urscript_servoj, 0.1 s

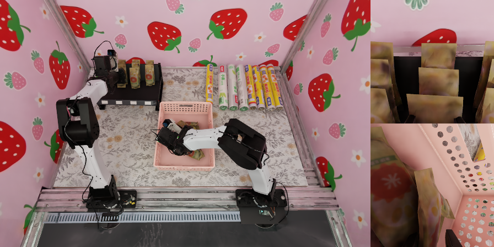R joints 63 117 71 -29 52 7, 300 -16 47, 77 -23 -60, 40 -56 72, 30. L joints 3 116 88 -7 3 4, 571 330 150, 81 -1 -59, -3 -100 -2, 32. Camera -167 -3 889, 51 1 -86, -1 -100 -1
servoj([1.1077, 2.0430, 1.2376, -0.5104, 0.9063, 0.1140]) # right
rq_move(173) # right
servoj([0.0566, 2.0161, 1.5281, -0.1305, 0.0565, 0.0744]) # left
rq_move(168) # left

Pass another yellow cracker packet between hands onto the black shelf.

servoj([1.1006, 2.0393, 1.2229, -0.4958, 0.8867, 0.0991]) # right
rq_move(189) # right
servoj([0.0518, 2.0184, 1.5198, -0.1288, 0.0585, 0.0646]) # left
rq_move(173) # left
